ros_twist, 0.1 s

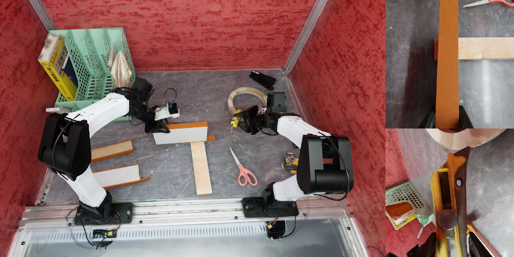R 335 -220 113, 49 58 -65, -62 -29 -72, 34. L 297 75 124, -1 -60 -80, -100 -4 5, 22. Camera -164 -1 848, 53 -3 -85, -4 -100 1

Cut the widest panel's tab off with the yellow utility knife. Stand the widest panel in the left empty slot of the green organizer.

right_twist: {linear: {x: 0.023, y: 0.042, z: 0.017}, angular: {x: 0.21, y: -0.48, z: 0.40}}
right_gripper: {position: 0.000}
left_twist: {linear: {x: 0.000, y: 0.000, z: 0.000}, angular: {x: 0.00, y: 0.00, z: 0.00}}
left_gripper: {position: 0.000}
